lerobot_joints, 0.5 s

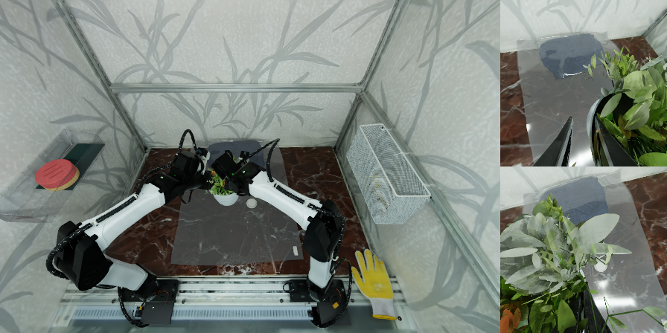R joints 50 104 99 -58 26 52, 338 -23 219, 58 3 -81, -13 -98 -13, 6. L joints -30 84 69 -28 -5 -15, 367 101 221, 66 -31 -69, -30 -94 14, 31. Camera -129 -69 883, 64 1 -77, 0 -100 -1
{"right_j1.pos": 49.5, "right_j2.pos": 103.7, "right_j3.pos": 98.5, "right_j4.pos": -57.6, "right_j5.pos": 25.7, "right_j6.pos": 52.5, "right_grip.pos": 6, "left_j1.pos": -30.0, "left_j2.pos": 83.9, "left_j3.pos": 69.1, "left_j4.pos": -28.1, "left_j5.pos": -5.0, "left_j6.pos": -14.9, "left_grip.pos": 32}

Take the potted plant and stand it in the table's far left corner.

{"right_j1.pos": 49.5, "right_j2.pos": 103.7, "right_j3.pos": 98.5, "right_j4.pos": -57.6, "right_j5.pos": 25.7, "right_j6.pos": 52.5, "right_grip.pos": 0, "left_j1.pos": -30.4, "left_j2.pos": 84.5, "left_j3.pos": 68.3, "left_j4.pos": -25.1, "left_j5.pos": -5.3, "left_j6.pos": -15.3, "left_grip.pos": 31}
